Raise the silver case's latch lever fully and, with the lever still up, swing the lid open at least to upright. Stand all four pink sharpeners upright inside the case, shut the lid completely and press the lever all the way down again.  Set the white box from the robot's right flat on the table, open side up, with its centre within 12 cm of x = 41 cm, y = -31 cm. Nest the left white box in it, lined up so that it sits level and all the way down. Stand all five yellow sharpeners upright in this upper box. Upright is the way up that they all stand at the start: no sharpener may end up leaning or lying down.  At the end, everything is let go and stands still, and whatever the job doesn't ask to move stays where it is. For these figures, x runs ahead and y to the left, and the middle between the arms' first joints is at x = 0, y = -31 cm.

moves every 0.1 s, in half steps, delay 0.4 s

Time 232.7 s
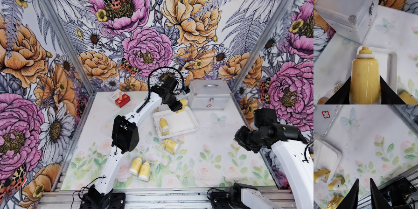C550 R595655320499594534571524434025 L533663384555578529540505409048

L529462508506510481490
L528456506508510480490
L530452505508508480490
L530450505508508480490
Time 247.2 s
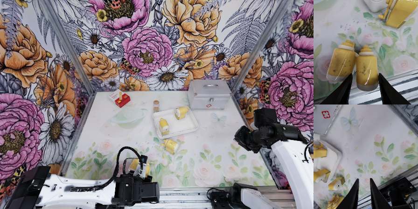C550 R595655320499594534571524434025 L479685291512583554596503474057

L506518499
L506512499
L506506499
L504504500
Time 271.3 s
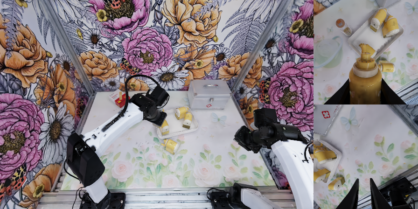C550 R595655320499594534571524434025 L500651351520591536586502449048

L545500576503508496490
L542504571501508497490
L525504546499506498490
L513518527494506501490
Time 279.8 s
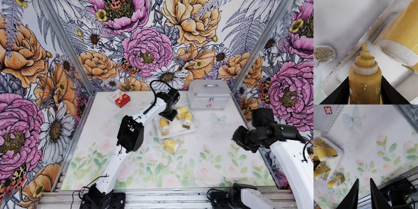C550 R591655321497594534575524439025 L516687378513596523583502444057

R478502504495480489500 L478376482513500494500
R478498504496478488500 L459392480513502496500
R474496506497476486500 L437408478514504497500
R467496505497472486500 L420416475516506501500
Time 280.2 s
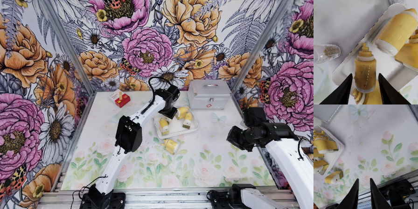C550 R586656321496595531582521447025 L515678377515596525583501444057

R465498506496470487500 L412420481518506500500
R467498505496472487500 L415428487521506501500
R467498505495470485500 L414446480518508504500
R465498506495470485500 L411456478517508507500
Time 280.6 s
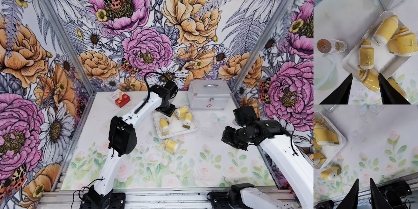C550 R580657322495596528589517458025 L510667372516595526582502444057

R465498506495470485500 L410456476516510510500
R467500505497470486500 L408454477516510510500
R467500505497470486500 L408452477516510510500
R467500505497470486500 L406456473516508510500
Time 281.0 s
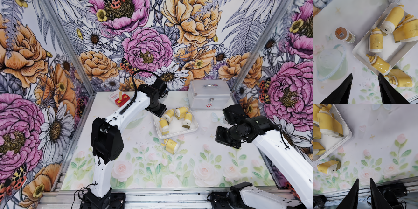C550 R573657322495597525596512473025 L497661368515595529581505442057

R466498508497470486500 L405460471514508511500
R466498508496468487500 L406464469514510511500
R465498506496468487500 L406468469513510512500
R465500506496468487500 L406472469513510513500
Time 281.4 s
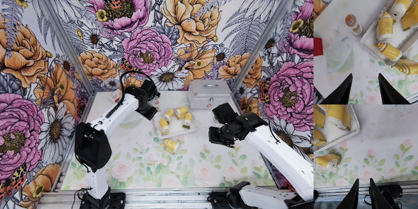C550 R566658323495598522599507489025 L483659363511595530579510439057

R464502504496466487540 L406474469512510514500
R464502504496466488540 L407478466512510514500
R464500504496466488523 L406480464512512514500
R464500504495466489500 L407482462510512515500
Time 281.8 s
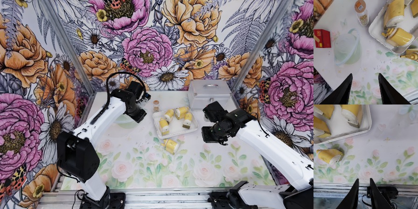C550 R558658324496598519600503505025 L469656358508594532577515437057

R462500505496466491500 L408482463510512515500
R463502503496466491500 L410484462510512515500
R461502502494466492500 L409490461505512515500
R460502500494464492500 L411494460504512516500
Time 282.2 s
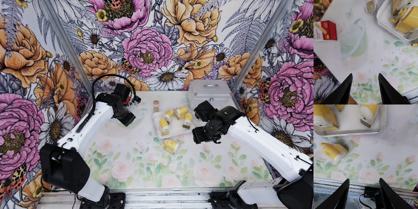C550 R551659325496599516598500522065 L455655353504594533574520435057

R458502501492464493500 L412498459503514514500
R474504497493474495500 L443500466501512511500
R472504498493474495500 L444500468501514511500
R470504497493472495500 L440502470501514511500
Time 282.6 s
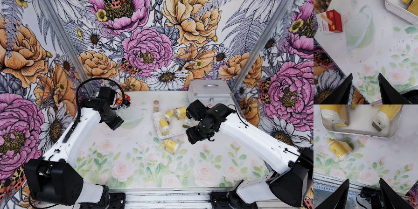C550 R545659326497599514593498538066 L440654348499594535571525434057

R459504498493466495500 L423506462501514511500
R447506497491458496500 L443500470502510508500
R443506497490454494500 L476494483504512504500
R436506498489450492500 L501490493505512502500
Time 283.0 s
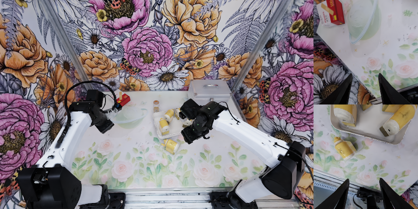C550 R540659328497599512587496550066 L429656344494594533567528431057

R436508496487448493500 L506490495506508499500
R439514495487448491500 L506490495506506499500
R447520493487450491500 L506490495506504499500
R468518489489464492500 L505492493504504500500
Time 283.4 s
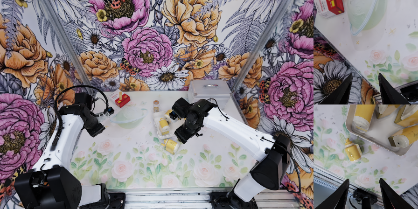C550 R531660329496599510575496566066 L420657341492595531565529430057

R487530487490478494500 L503496496
R498534487490488494500
R499542489490492494500
R499546489490494494500
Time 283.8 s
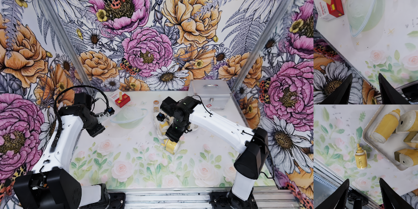C550 R520661331497600506557497582066 L420656341493594533563530428057

R498544492493494495500
R498540492494496496500
R496536493494496496500
R496534493494496496500
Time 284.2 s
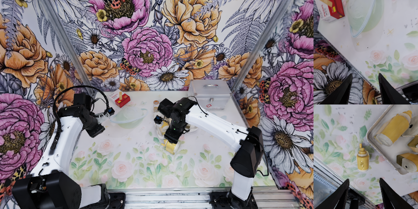C550 R519664330499600504552497585066 L421656340493594534562531428057

R496534493494496496500
R497532490494496496500
R499528489494496496500
R499522489494496496500
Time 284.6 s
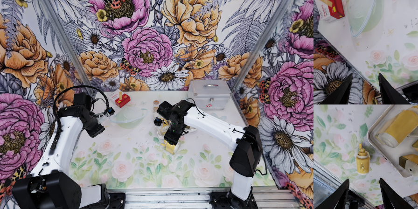C550 R519668330499600503551498586066 L421656340493594534562531428057

R499520489494498496500
R501518488493498495500
R501518488493498495500
R502516490493498495500
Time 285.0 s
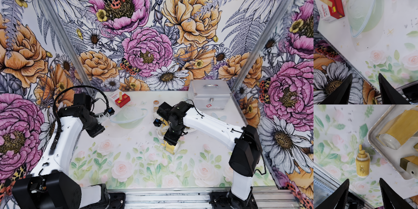C550 R518670330499600503551497586066 L421656340493594534562531428057

R503510492
R504504496
R503500496
R503500496
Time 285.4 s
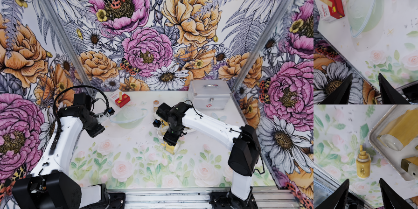C550 R518671330500600503550498586066 L421656340493594534562531428057

hold
R503522496
R504546496500502500500
R504560498
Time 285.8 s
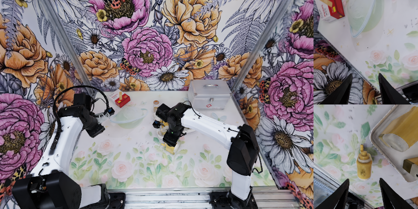C550 R518673330500600501550499587066 L421656340493594534562531428057

R496552504504504504500
R487538513506504508500
R483522515507504510500
R485520514506504508500
R488520513505506506500
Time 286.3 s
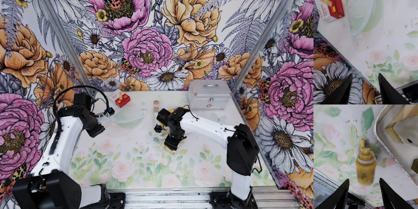C550 R521680327504600498550500587066 L421656340493594534562530428057

R494522510504506504500
R493522508504506503500
R493522508504506503500
R494520510504506503500
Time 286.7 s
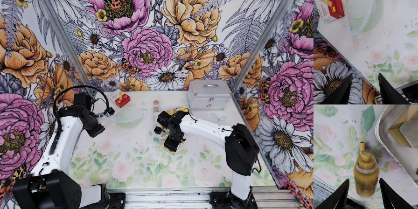C550 R520684327502600499550500587066 L421656340493594534562530428057

R495520507504504503500
R495514507504504503500
R493510508504504503500
R493504508
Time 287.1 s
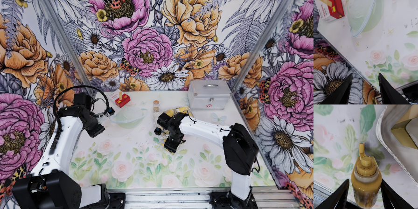C550 R520688327502600499551500586066 L421656340493594534562530428057

R493504508
R495504507
R495502507
R496502506
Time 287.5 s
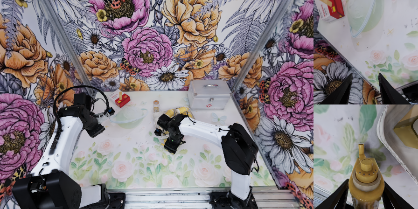C550 R520689327502600500551500586066 L421656340493594534562530428057

R497500504501502502464
R499500503501502502464
R501500502500500500481
R501500502500500500484
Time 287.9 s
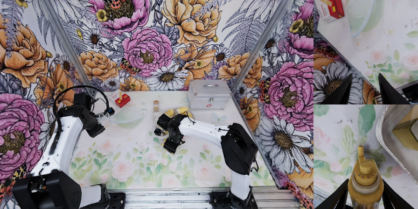C550 R520690328501600500552499586066 L421656340493594534562530428057

R501500502500500500484
R501500502500500500484
hold
hold
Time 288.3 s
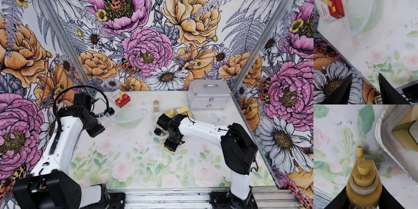C550 R519690328500600501552499585048 L421656340493594534562530428057

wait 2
R498450501504500504490
R496402502506500508490
R498354501509500509490
R497316504511500513490
R504348498510500511490
R518354491508508507490
R529360486504516504490
R529368499506530508490
R529378513512542514490
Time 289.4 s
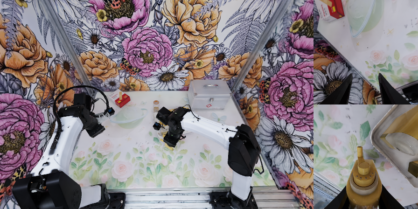C550 R517674330497600504552499585048 L421656340493594534562530428057

R531426527507550510490
R530458537504554507490
R518468554506556513490
R510476569510556515490
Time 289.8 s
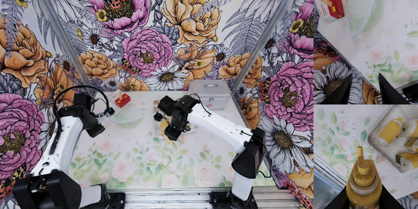C550 R517657330493600507558499581048 L421656340493594534562530428057

R508480574508556516490
R509478576508556516490
R509474576509556518490
R512474574509556518490
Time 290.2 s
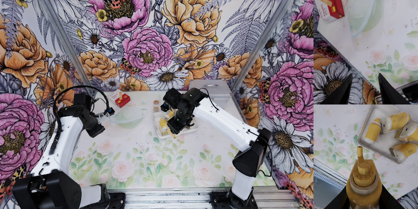C550 R521652336491599509577501564048 L421656340493594534562530428057

R516476568507556514490
R519478564504556513490
R520484562504556512490
R524490557501554511490
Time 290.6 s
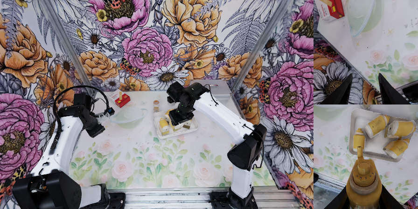C550 R524652346490599512591504541048 L421656340493594534562530428057

R517506543498542505490
R510516529496528502490
R502520517497516499490
R500514513498510501490
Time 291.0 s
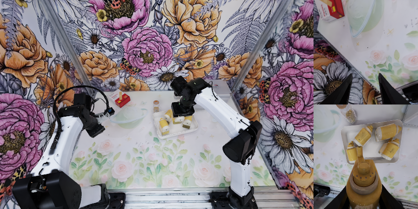C550 R527652356489598516599509515048 L421656340493594534562530428057

R500508513500508500490
R500504513503506501490
R502504513503506501490
R503502514503506501490
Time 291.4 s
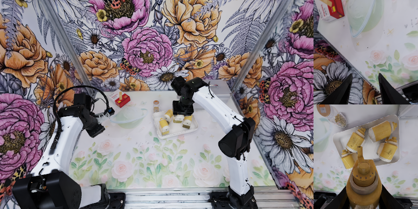C550 R528657359492599512600508501048 L421656340493594534562530428057

R503504514
R503508514
R503502514
R504496512
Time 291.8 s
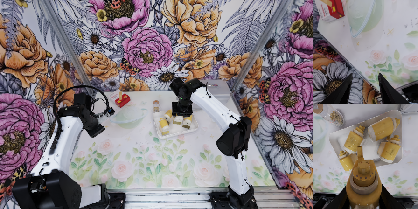C550 R528660360493599510600508499048 L421656340493594534562530428057

R503494510
R503494510
R503494510
R504492509
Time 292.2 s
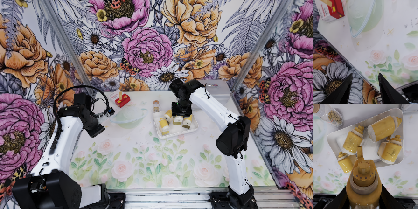C550 R528662360493599510600507498048 L421656340493594534562530428057

R504492509
R503494505
R502494504
R499494503
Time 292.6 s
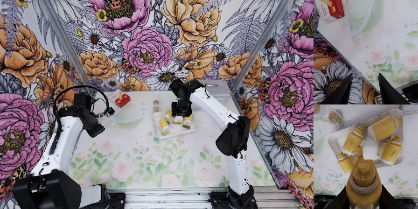C550 R528662361493599510600508497048 L421656340493594534562530428057

R500494500
R500494500
R500494500
R500494500
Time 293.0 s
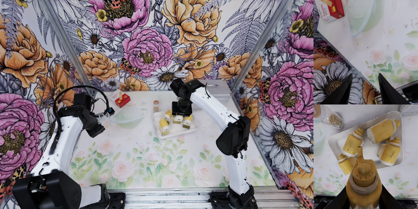C550 R528662361492599511600508496048 L421656340493594534562530428057

R500494500
R500494500
R500494500
R500494500
R500494500
R500494500
R500496500
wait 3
R504528503493506495490
R506558508486510494490
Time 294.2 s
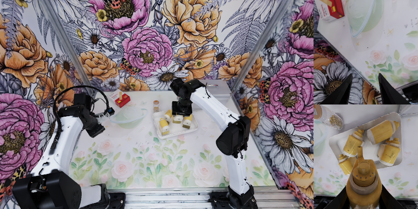C550 R528661362492599512600508496048 L421656340493594534562530428057

R506564508485510492490
R506590508481508489490
R505594506481508489490
R505588506482506491490
R505568506487504493490
R507562505491504496490
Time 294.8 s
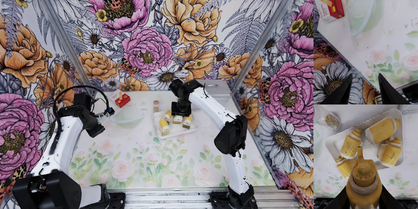C550 R528665362495599509600506493048 L421656340493594534562530428057

R504556504494502496490
R505558502494502496490
R506556499494502496490
R506556499494502496490
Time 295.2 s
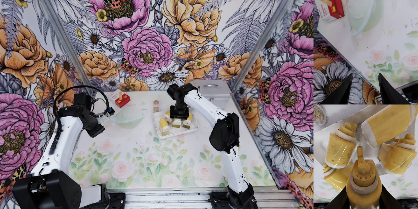C550 R528674363498600503600502491048 L421656340493594534562530428057

R506552499494502496490
R504548500494502496490
R506550499494502496490
R507552496492502497490
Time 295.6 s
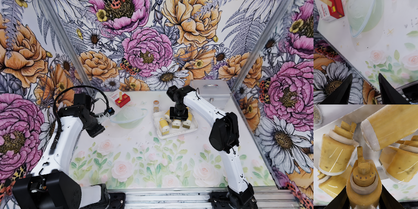C550 R528678363499600502600502491048 L421656340493594534562530428057

R508550494491500496490
R509542496491500496490
R507536496492500497490
R508536494491500496490
